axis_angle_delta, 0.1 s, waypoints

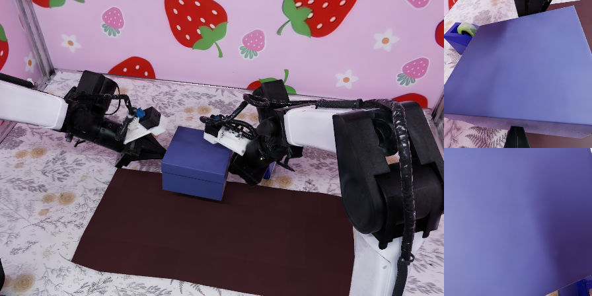R 357 -65 87, 24 52 -82, 96 -28 10, 0. L 356 86 106, 18 -83 -52, -98 -9 -19, 0. Camera -218 -131 714, 71 11 -70, 16 -99 1

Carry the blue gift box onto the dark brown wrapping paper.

right position: -1.9 -1.4 2.2; rotation: 0.55 -0.81 -0.21 4.2
left position: -1.4 -1.7 -0.1; rotation: -0.48 -0.53 0.70 1.7
